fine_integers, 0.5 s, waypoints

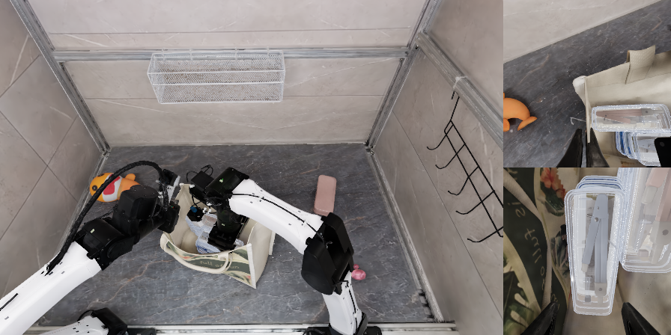R 219 3 161, -5 5 -100, 92 -38 -6, 63. L 295 154 235, 76 -23 -60, -38 -91 -13, 3. Camera -130 -61 886, 65 0 -76, 0 -100 -1
21947,290,16136,-25578,-17109,181,6284,29478,15448,23545,26893,-6364,13697,253

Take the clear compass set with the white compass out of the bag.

21772,-411,15579,-25696,-17210,490,6248,29348,15241,23488,26837,-6509,13631,0
